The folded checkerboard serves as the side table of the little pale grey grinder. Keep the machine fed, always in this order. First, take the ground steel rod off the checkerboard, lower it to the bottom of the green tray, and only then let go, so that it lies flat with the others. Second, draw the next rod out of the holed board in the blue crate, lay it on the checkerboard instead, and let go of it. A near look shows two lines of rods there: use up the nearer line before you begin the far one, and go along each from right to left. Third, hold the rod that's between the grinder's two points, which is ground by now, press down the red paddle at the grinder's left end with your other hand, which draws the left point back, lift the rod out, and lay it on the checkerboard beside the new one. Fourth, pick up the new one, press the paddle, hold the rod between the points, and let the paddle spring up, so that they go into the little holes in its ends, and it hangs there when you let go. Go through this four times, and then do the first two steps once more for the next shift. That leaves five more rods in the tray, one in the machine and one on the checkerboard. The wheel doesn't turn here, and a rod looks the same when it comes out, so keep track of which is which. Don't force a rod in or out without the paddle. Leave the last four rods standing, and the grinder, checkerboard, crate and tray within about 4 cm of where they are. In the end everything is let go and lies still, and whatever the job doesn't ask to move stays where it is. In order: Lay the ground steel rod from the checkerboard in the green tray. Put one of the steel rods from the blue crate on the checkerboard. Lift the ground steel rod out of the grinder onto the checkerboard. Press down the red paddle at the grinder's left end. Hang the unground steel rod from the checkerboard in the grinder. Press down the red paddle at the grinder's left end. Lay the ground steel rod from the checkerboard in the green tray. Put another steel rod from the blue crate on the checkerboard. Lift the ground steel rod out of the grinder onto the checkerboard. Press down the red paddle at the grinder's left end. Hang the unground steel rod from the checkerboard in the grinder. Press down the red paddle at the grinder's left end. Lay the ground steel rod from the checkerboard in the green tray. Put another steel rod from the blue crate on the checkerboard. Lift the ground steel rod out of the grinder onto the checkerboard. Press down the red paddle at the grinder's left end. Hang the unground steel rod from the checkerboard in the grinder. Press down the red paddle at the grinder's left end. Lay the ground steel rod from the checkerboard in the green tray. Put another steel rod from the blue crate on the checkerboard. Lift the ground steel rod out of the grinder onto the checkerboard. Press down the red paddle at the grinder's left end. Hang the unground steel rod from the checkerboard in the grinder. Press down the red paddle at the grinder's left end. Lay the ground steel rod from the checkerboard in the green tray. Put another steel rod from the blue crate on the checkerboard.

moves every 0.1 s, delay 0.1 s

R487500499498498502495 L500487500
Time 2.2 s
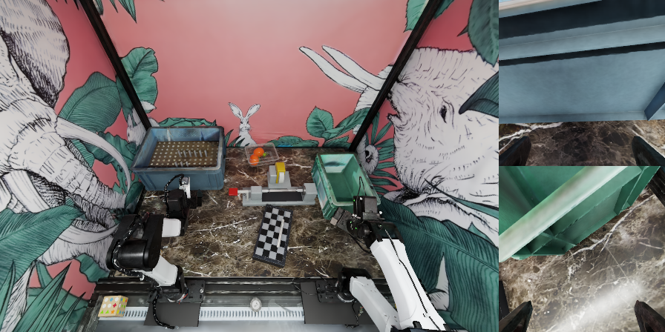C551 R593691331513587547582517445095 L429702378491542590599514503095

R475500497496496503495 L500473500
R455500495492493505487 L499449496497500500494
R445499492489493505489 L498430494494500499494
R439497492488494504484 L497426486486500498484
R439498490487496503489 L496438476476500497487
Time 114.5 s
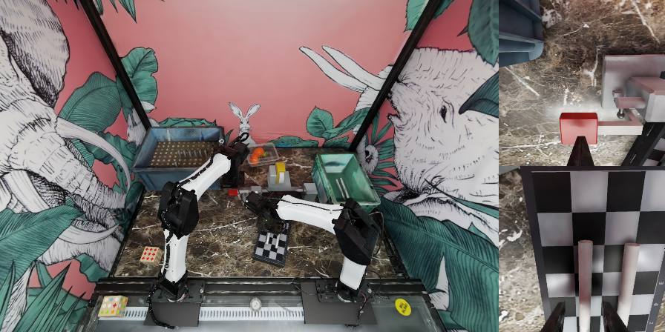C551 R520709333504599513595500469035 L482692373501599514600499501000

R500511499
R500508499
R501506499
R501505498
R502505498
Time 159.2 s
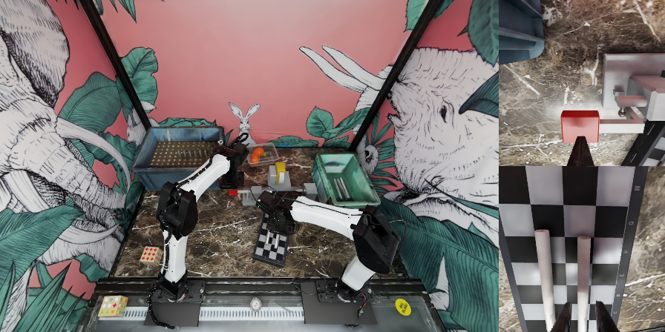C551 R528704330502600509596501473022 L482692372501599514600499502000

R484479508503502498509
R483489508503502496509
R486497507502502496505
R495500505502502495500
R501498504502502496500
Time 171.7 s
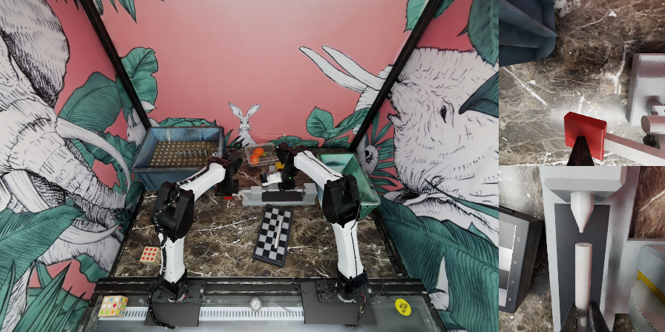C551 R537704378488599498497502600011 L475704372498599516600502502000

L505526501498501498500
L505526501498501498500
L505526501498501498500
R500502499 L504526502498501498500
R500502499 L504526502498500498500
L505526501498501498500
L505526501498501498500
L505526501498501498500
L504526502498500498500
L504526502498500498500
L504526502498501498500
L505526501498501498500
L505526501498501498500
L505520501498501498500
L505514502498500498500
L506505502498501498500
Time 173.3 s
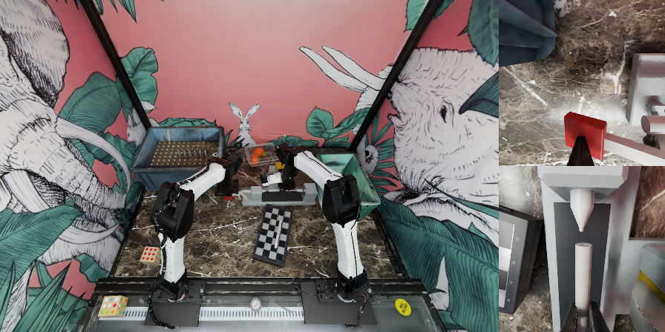C551 R537704378488599498497502600011 L475704372498599516600502502000

L507497502498500498500
L508493501497500498500
L509494498496500498500
L509496495496500499500
R498500502 L509496494495500500500
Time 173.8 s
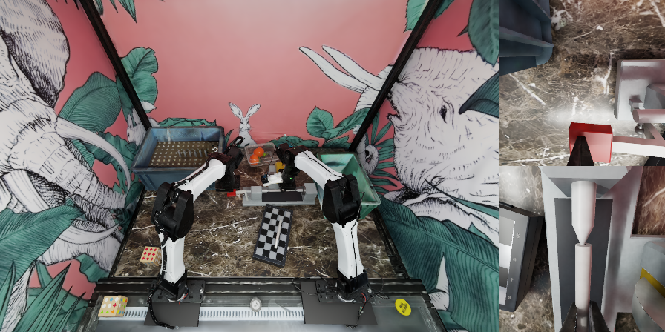C551 R538704378489599497498503600011 L477698374501598517600499501000

R498500502 L510493494496500500500
R498500502 L510491495496500500500
R498500501 L506492494496499501500
L504492495496499501500
L502496495497499500500
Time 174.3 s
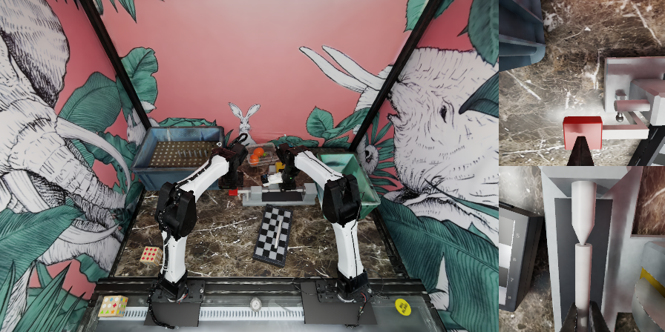C551 R538704378489599497498503600011 L481693374501599516600499500000

L500501495497499500500
L499504495497499500500
L500504496
L500504497
L501504498
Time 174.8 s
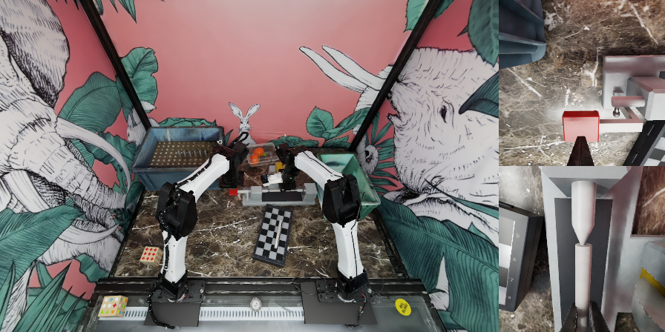C551 R538704378489599497498503600011 L482691373501599516600499500000

L501504498
L500503499
L500502499
L500502499
hold
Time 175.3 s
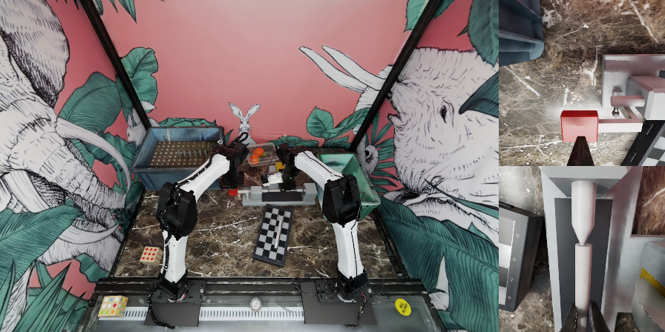C551 R538704378489599497498503600011 L482692373501599515600498501000

hold
hold
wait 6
R499500501500501500524 L500487500
R499500501500501500524 L500474500
R499500501500500500519 L499452503503500499514
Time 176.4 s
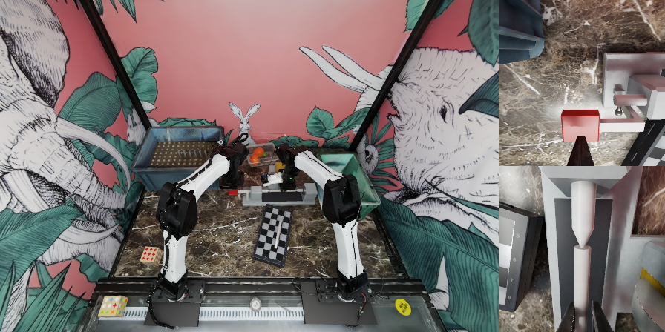C551 R537704378488599498498502600024 L482691372501599513600499501000

R503500497 L498436505506500498506
R505493495497500498500 L492433507510500497500
R505485495497500498500 L486438508511500498500
R505476496498501498500 L475454515512500499506
R505472495498501498500 L467459525515500499506
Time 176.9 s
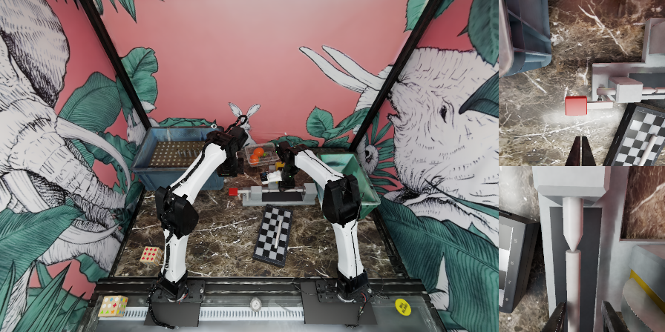C551 R536701380486599500498500600033 L482671376506597523600494501003

R505478488496506497500 L457470539518500500506
R505483483495511496500 L454473550522501499500
R503491472493522495500 L453474560525502499500
R502494465494530494500 L452476565526502500500
R502498459494537493500 L454480569527503501506
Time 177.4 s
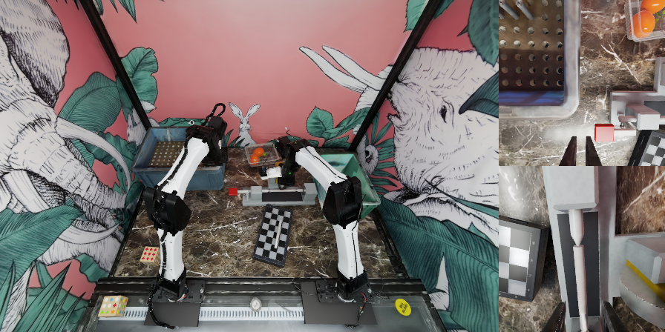C551 R535694376486599499509502600033 L465667390505593536600494504009

R501499460496542492500 L457488571527503502506
R501501464499545492505 L461502571525503504506
R501502465500547492505 L464510573525503505500
R501502466501548492500 L471517567523503505500
R501501468502549493500 L477516561522503505500
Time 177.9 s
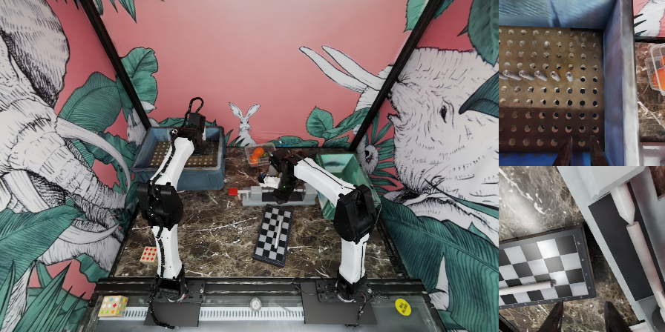C551 R532693357492600497553506584038 L448672412501583556600497504017

R501500468503549494500 L486513550519502503500
R502500467504549494500 L493510542517502502500
R502500467505549495500 L496505533514502501500
R502501468506550495500 L496502527511501501500
R502502469506550496505 L495495521510501501500
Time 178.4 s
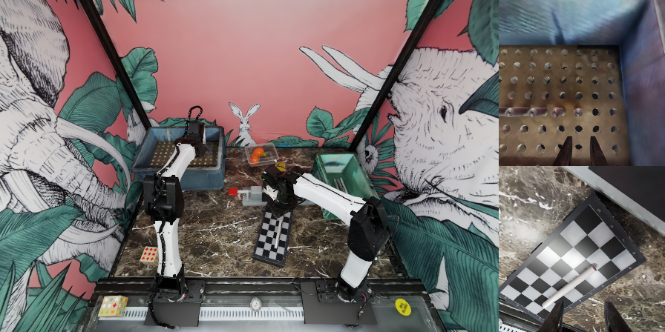C551 R528693340496600501589503545038 L444685424500577564600499502018

R502502470507550496505 L495490516509501501500
R503506472508548497500 L494487512508501501500
R504509475508547497500 L494487511507500501500
R505514485508539497500 L494487510507500501500
R506516494507532497500 L494487510506500501500
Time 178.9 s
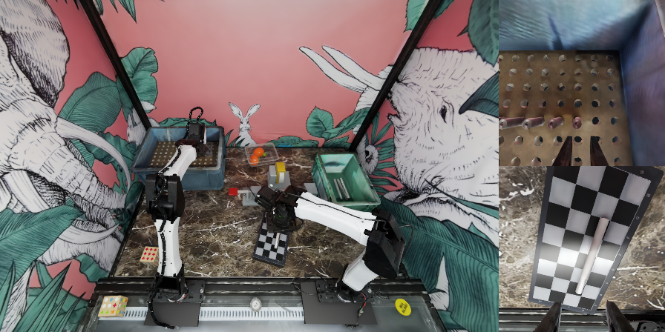C551 R526694325498600506600502495042 L444686427500575566600499501018

R507512503507522497500 L495489508505500500500
R507507507506514497500 L497491505504500500500
R507502509506507497500 L499493504503501500500
R507501508505504496500 L501494502
R509501507505502495500 L501496500
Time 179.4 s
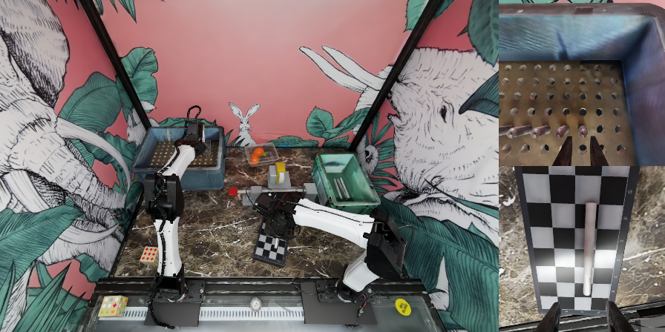C551 R525697323499600509596503473042 L443684429499572570600500501018

R509502506504502495500 L501497500
R508502505504501495500 L501497500
R507501503502500496500 L501497500
R504501502501500497500 L500497499
R503501500 L500497500
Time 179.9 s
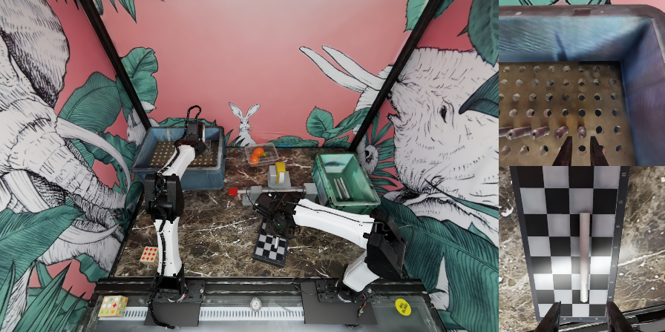C551 R527697325502599513596501471042 L443684429500572570600500501018

R502501499 L500497500
R501501498 L500497500
L500497500
L500497500
L500497500
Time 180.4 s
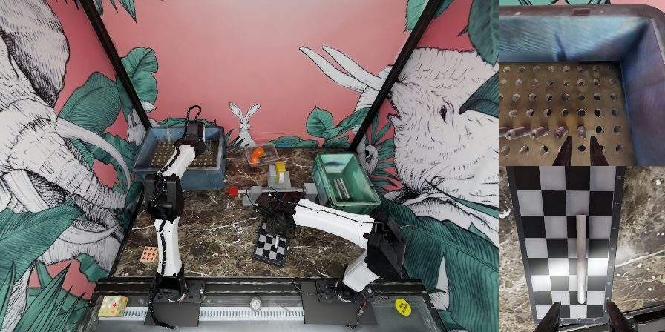C551 R527697325504599513596500471042 L443684429500572570600499501018

L500497499
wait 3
R499506501
R498511501500499500500
R498519501
R498525502500498501500
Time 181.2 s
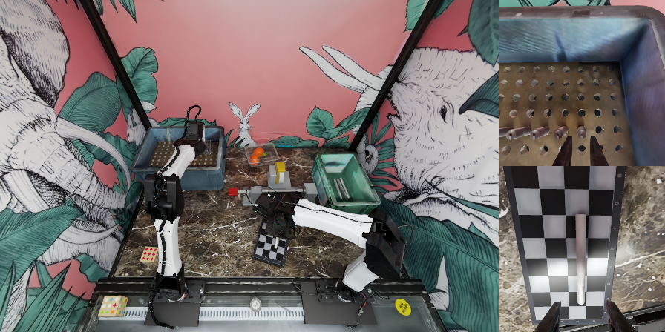C551 R527699324504599512596499472042 L443684429500572570600499501018

R497526503
R495525504501498502500
R494520505501498503500
R495517504501498503500
R496514504501498503500
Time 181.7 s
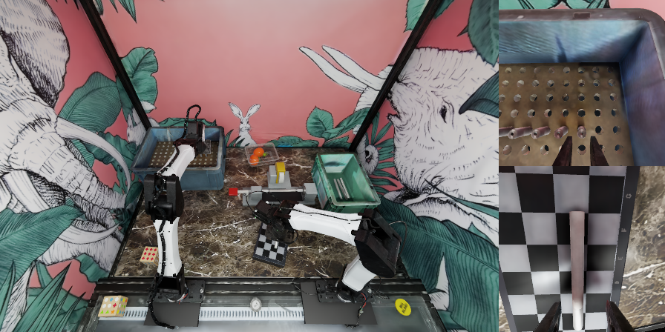C551 R528708324505599512596498472042 L443683429500571570600499501018

R497512503 L500502500
R497510503 L500502500
R498508502 L500502500
R498506502 L500502500
R499505501 L500502500
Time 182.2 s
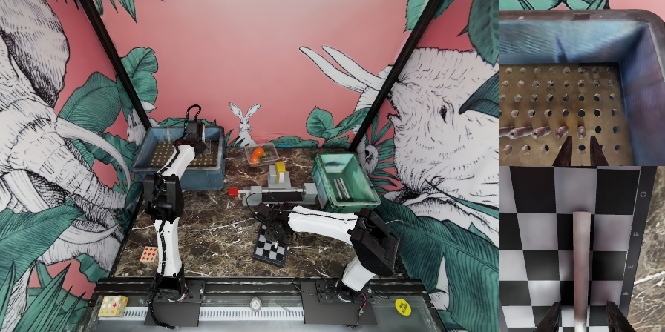C551 R527711324504599513596500473042 L443683429500571570600499501018

R499503501 L500502500
R499503501 L500502500
R499503501 L500502500
R499503501 L500502500
R500503501 L500502500
L500502500
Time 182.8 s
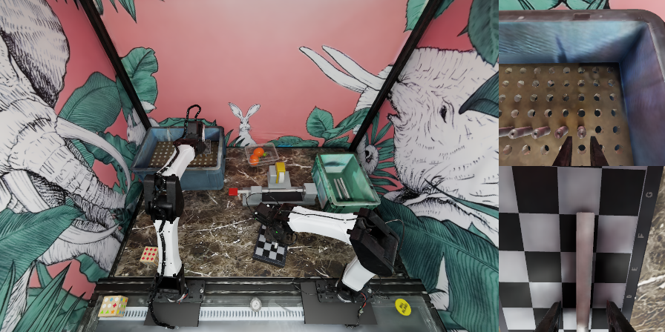C551 R527711324503599513596500473042 L443683429500571570600499501018

L500502500
R500502499
R500502499
R500502499
R501502499
R501502498
R501502498
R501502498
R501502498
R501502498
R501502498
R501502498
R501502498
R501502498
R501502498
R501502498
R501502499499501500460
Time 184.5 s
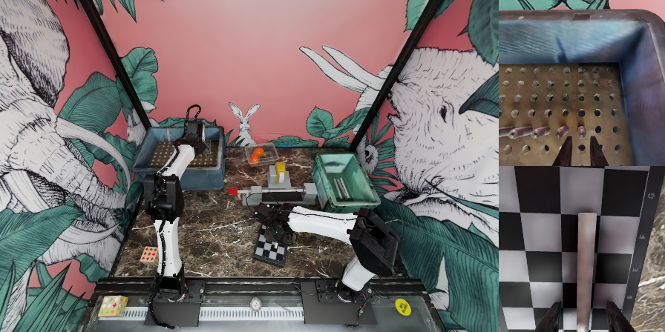C551 R527711324503599513597500474042 L443683429500571570600499501018

R501502498499501500460
R503502498499501499480
R503502498499501498490
R503502498499501498490
R503502498499501498490
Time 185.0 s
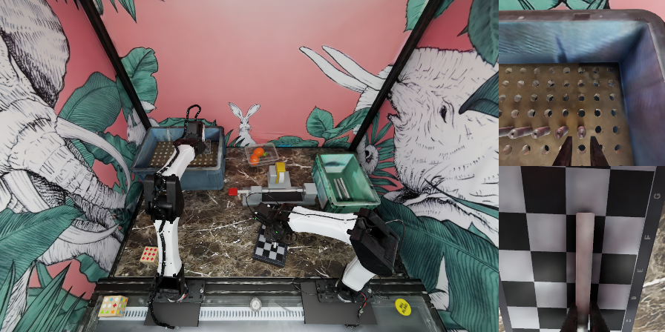C551 R526711325502599513597502474011 L443683429500571570600499501018

R503502498
R503502498
R503502498
R503502498
R503502498
R503502499
R503502499
R503502499
R503497498
R503492498
R503479498
R503467499
R503454504
R504445509502500502490
R519443518501498503490
R533443526501496503490
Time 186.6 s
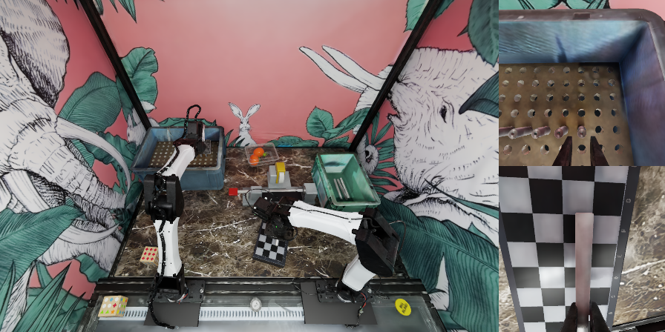C551 R528703325506599510596497474011 L443683429500571570600499501018

R548446535501494502490
R554449539501490502490
R556451542501488502490
R556451543501486502490
R555453543502484503490
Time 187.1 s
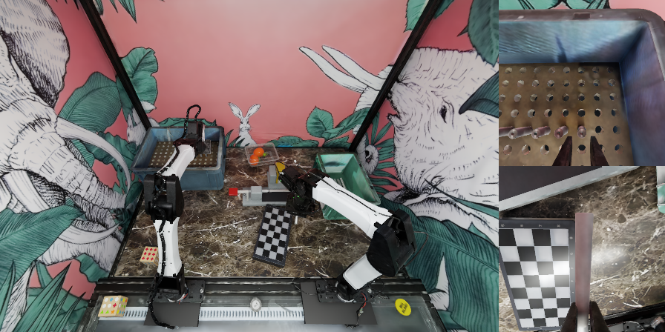C551 R548687342504600507596498473011 L443683429500571570600499501018

R555458543502483502490
R555469543501483501490
R555475543501483501490
R556482545502483501490
R558485546504484502490
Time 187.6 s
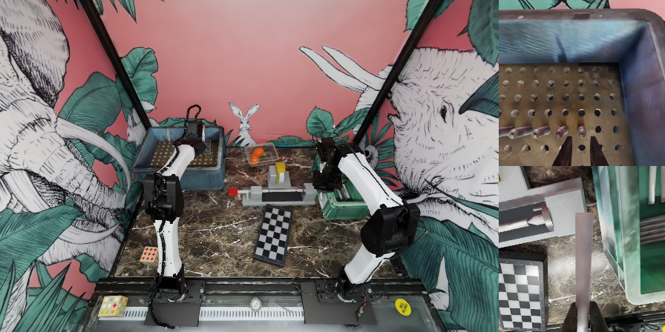C551 R573677361502600507598500481011 L443683429500571570600499501018

R559488546506484501490
R560489547508485501490
R554498544507485500490
R549506542506486500490
R533524531505488500490
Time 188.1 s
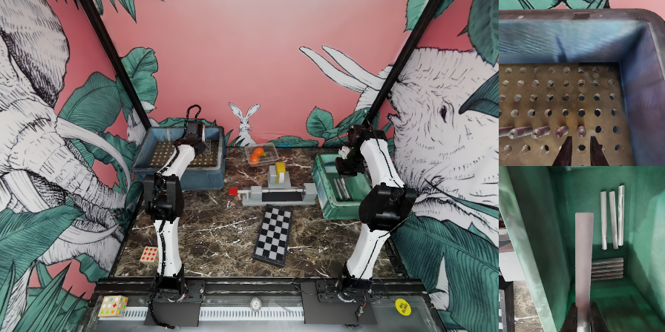C551 R600679379500600508600500491011 L443683429500571570600499501018

R521537524506490500490
R508545515507492500490
R503548516509494500490
R500542520511496500490 L501502501
R501534524513498499490 L501505501
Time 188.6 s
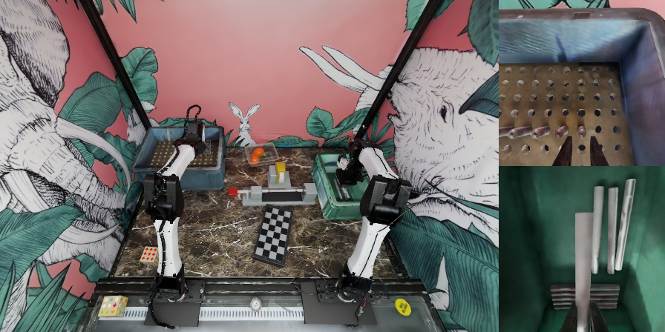C551 R606702380498600500600502499011 L443683429500571570600499501018

R501524526514498499490 L500509502
R500523523512498499490 L500511503
R499518521510498499490 L500510505
R499514519509499499490 L500510506
R499509518509499499490 L500509507
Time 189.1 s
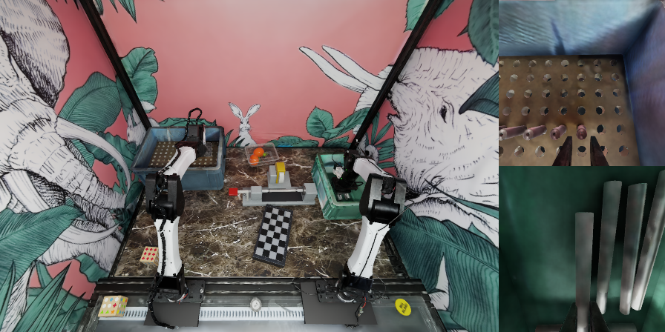C551 R606716381499600505600501500011 L443688429500573569600500501018

R499505516508499500490 L501510507
R498503515507499500490 L500510507
R498505512506499500490 L500510507
R497506510504499500490 L500508507
R497507508503499500490 L500505507
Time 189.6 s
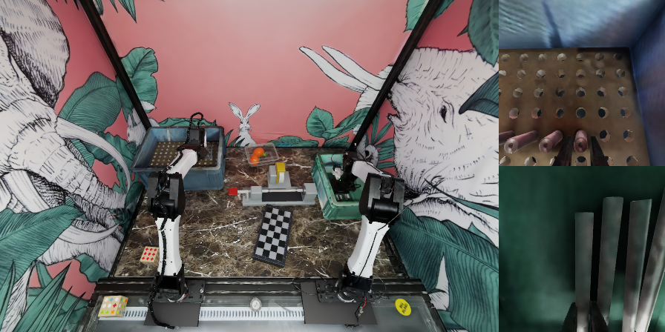C551 R607720383500600510600500500011 L443694430500573568600500501018

R497505506 L500501506
R496505504 L500498504
R496504503 L499496503
R496504503 L500496503
R496504503 L500495503
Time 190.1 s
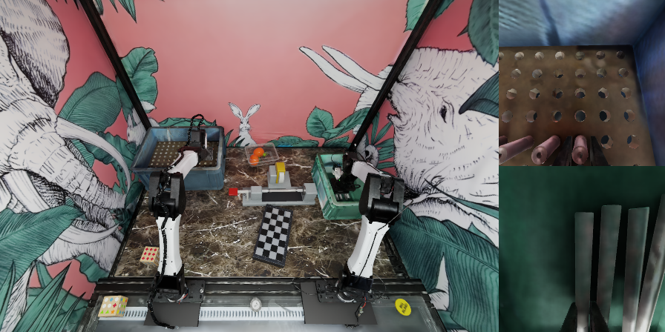C551 R607720384500599511600500500011 L443696431500573569600500501018

R496504503 L500495503
R496504503 L500495503
R497504503 L499496502
R497504503 L500496501
R497504503 L499497501
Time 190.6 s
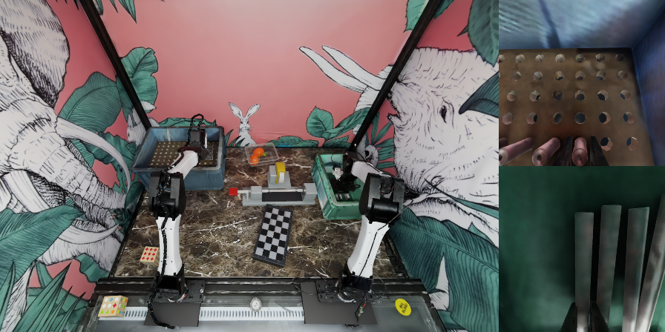C551 R607720384500599511600500500011 L443696431500572570600499501018

R497504503 L499497501
R497504503 L499497501
R497504503 L499498501
R496504503 L500498501
R497504503 L499498501
R497504503 L499497501
R497504503 L500498500
R496504503 L500498500
R497504503 L500498500
R497504503 L500498500
R497504503 L500498501
R497504503 L499498500
R496504503 L500498500
R497504503 L500498500
R496504503 L500498500
R497504503501499501514 L500498500
R497504503501499501507
R496504503501499501505 L500498500
R495504502 L500498500
R497504502 L500498500
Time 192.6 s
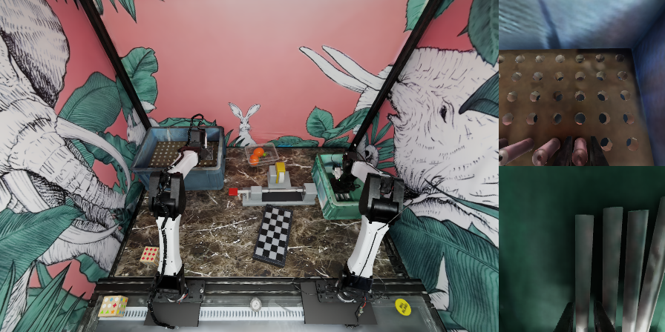C551 R607720385500599512600500500018 L443696431500572570600499501018

R497504501
R497504502
R497504502 L499498500500499500495
R497504502 L499498500500499500495
R497495502 L499498500500499500495
R497486502 L499498500500500500495
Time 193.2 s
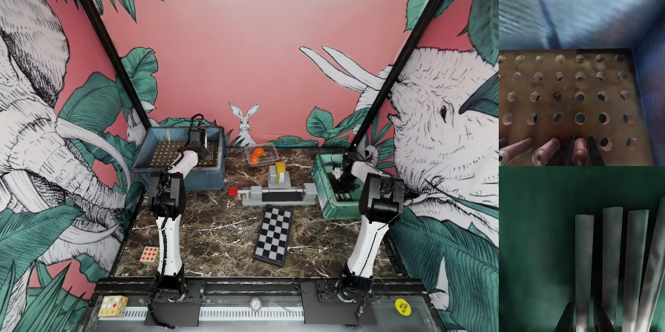C551 R607720385500599512600500500018 L443696431500572570600499501013

R497465502 L500498500500500500495
R497445503 L500498500500500500495
R498422505 L500498500500500500495
R499407503503500500500 L500499500500500500495
R498400498 L500492501501500500509
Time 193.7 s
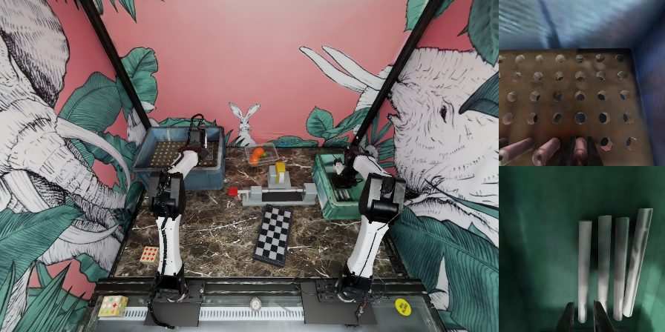C551 R607710387499599510600501501018 L443696431500572570600499501011

R497398492503500500500 L500485501
R494409487503497500500 L500471501
R491423482503495500500 L500459501
R480444480503487500500 L500447500502500500500
R469457481503478499500 L500439499504500500500
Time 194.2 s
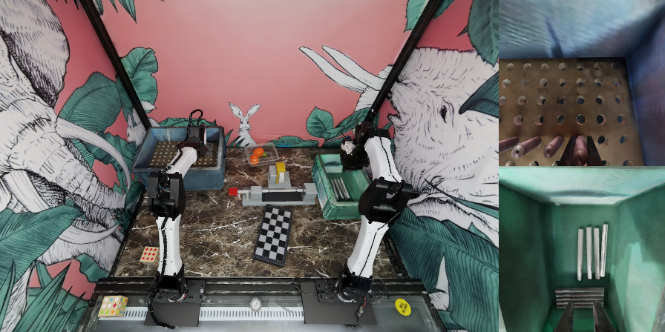C551 R606680390500599517600499503018 L443689432500572569600500501011

R454466483503469499500 L500433498506500500500
R444469484504462498500 L500430496508500499500
R438472485505459499506 L501428493511500500500
R436475485505457499506 L502427491513501500500
R438480486506457500506 L507432481511502502500
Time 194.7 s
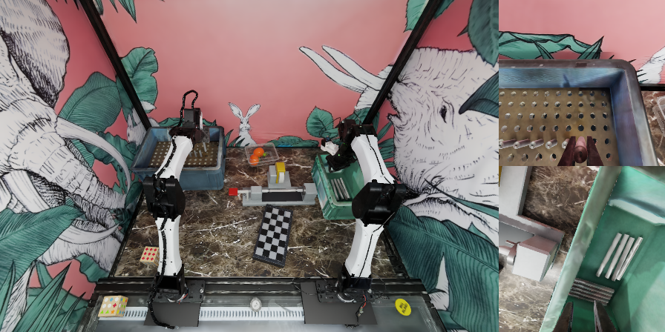C551 R587677386495599513590499543021 L443664433500564576600499501011

R439485487506457500500 L513435474509503503500
R440490487504457500505 L521443461506505505500
R440492490503457501500 L528448453504506507500
R441498492503458501500 L537462446503507507500
R442506494502458502500 L540479443502507508500
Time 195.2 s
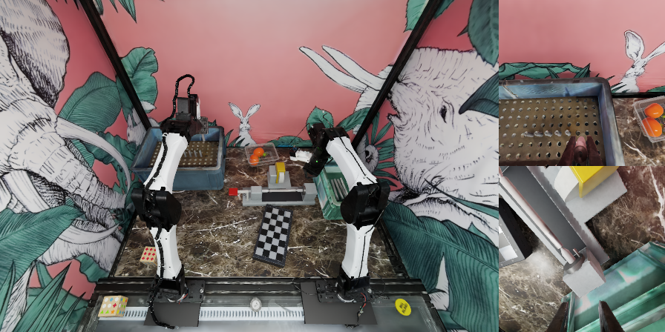C551 R561679381491599507554499584028 L448639421502555583600502497011

R447514494500459502505 L544497444503506507500
R450516496499460502505 L548503449506505506500
R462513499501468503500 L551504452511504504500
R472509500502474503500 L552501455514503502500
R487498500503484504500 L549504455516502500500
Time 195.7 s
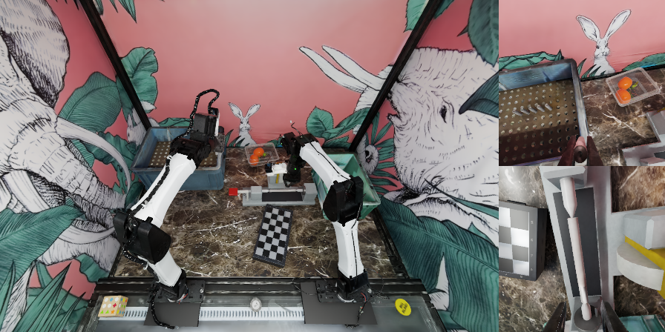C551 R541691378491599496509505599032 L469639395508554584598510484011

R495492501503491504500 L546506456517500498500
R498490500502495503500 L543513456516499496500
R499489500502498503500 L542516456516499495500
R500489499502499503500 L541518456516499493500
R500489499502499503500 L541519455516498492500
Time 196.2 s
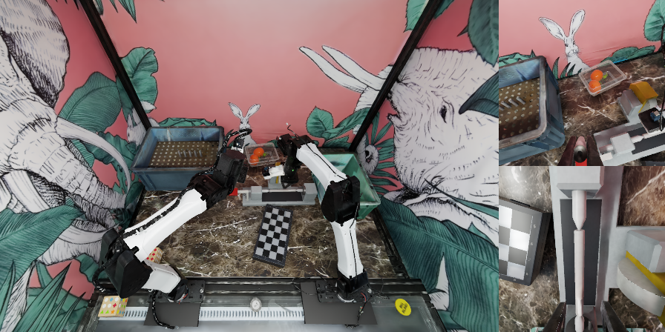C551 R539693378490599496499503600032 L490648372516543589596514476011

R500488499 L540520455515498490500
R500487500 L539521455515498489500
R500487500 L536525456514497488500
R500487500 L534529457513497487500
R500489500 L533538459511497487500
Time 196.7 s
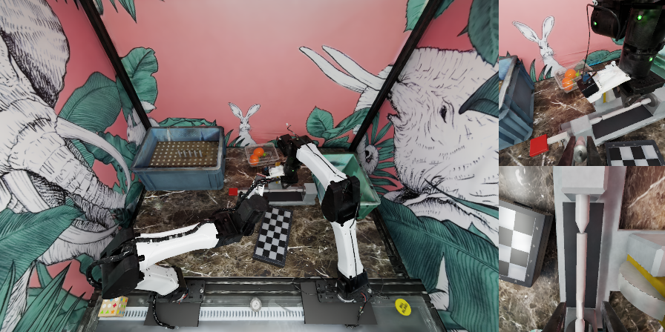C551 R538692378488599496498504600032 L509660351525529592595513470011

R501493500 L530546460510497487500
R501497500 L522547467509497488500
L516544474508497487500
L506535485506496488500
L501529492504496489500
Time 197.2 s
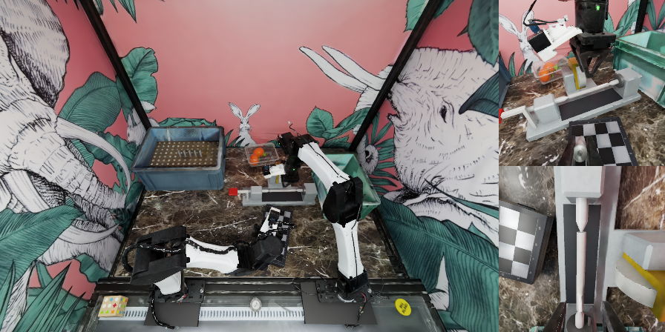C551 R538689378487599498498502600032 L522680335531519593594509467011

R500502501 L495523494503496492500
R500502501 L493523492501497494500
R500502501 L491525487497498498500
R501503500 L490526483492498500500
R501503500 L489531481486498504500
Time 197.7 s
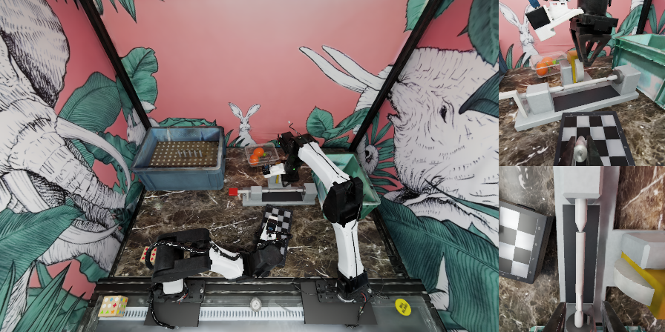C551 R538689378487599499498501600032 L522688333530516594595501470011

R501504500 L487535480481498508500
R501503500 L487542480476500511500
R501503500 L486551479473501515500
R501503500 L484558480471502517500
R501503500 L482561481471503518500
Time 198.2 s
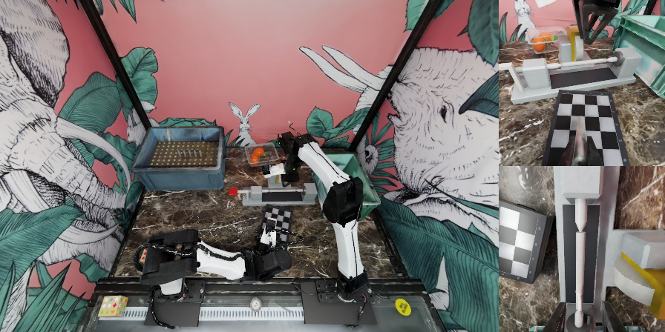C551 R538689378487599499498501600032 L523692328528534590596493473011

R500503500 L481557483473502517500
R500503500 L482553486476502516500
R500503500 L483546490481501515500
R500503500 L483540492485501513500
R500503500 L484533493490501512500
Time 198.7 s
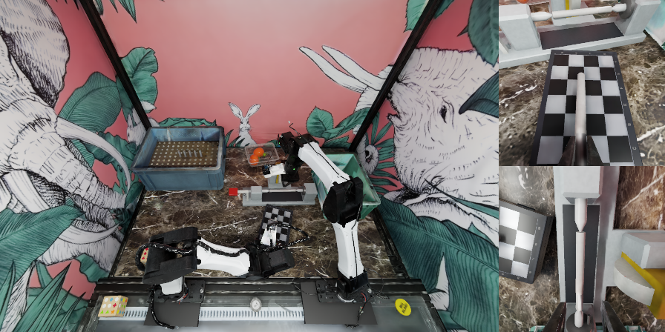C551 R538689378487599499498501600032 L522704324527559576595493471011

R500503500 L485527494493501511500
R500503500 L486523495495500510500
R500503500 L486521496496500509500
R500502500 L486521496497500509500
L486521496497500509500
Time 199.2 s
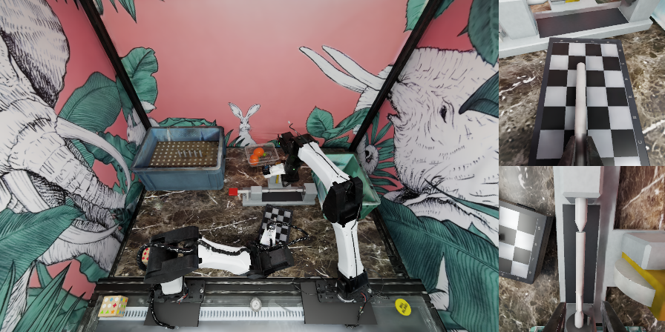C551 R538689378487599498498502600032 L521706323526563573595494471011

L487519497498500508500
L489513498498500506500
L492507499499500504500
L494504499
L495504499
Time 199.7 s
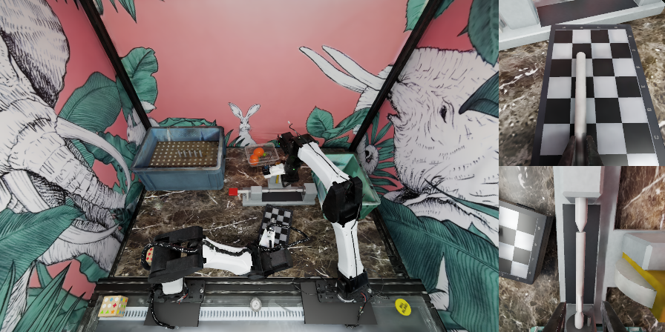C551 R538690378487599498498502600032 L519710322523566572596498471011

L495504500
L496504500
R500502500500500499506 L496503500500500502533
R500505500500500499506 L496503499500500502533
R500512500 L499491500501500500518
R500518500 L503483498
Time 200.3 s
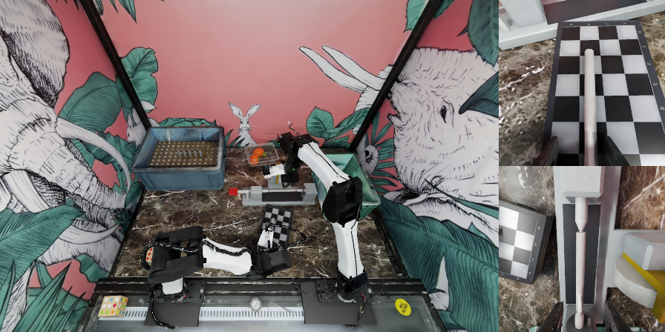C551 R538690378487599497498502600038 L517711323520566572596501472043

R500522501 L505469499
R499523504 L508455501499501498500
R498520506504500501500 L507446511497499498500
R497517507505500502500 L503443520495497499500
R497510508505500502500 L486450536490494504488
